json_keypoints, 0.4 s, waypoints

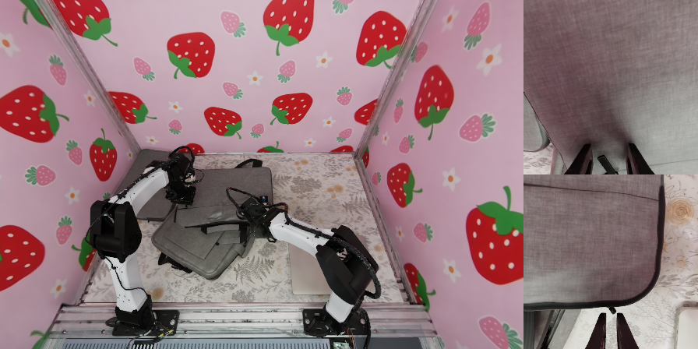R 296 -85 67, 40 1 -92, 3 -100 0, 12. L 410 235 82, 10 -2 -99, -16 -99 1, 29. Camera -92 -88 879, 63 1 -78, 0 -100 -2
{"right": {"points": [247.4, -86.0, 176.6, 295.1, -68.7, 66.7, 296.2, -100.7, 66.8]}, "left": {"points": [398.6, 238.0, 201.6, 406.2, 210.6, 82.4, 414.3, 259.4, 81.9]}}

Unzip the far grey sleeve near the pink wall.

{"right": {"points": [247.8, -85.1, 176.2, 296.0, -62.1, 66.4, 297.5, -107.1, 66.9]}, "left": {"points": [397.4, 239.0, 206.7, 399.1, 191.7, 87.7, 413.7, 280.2, 86.5]}}
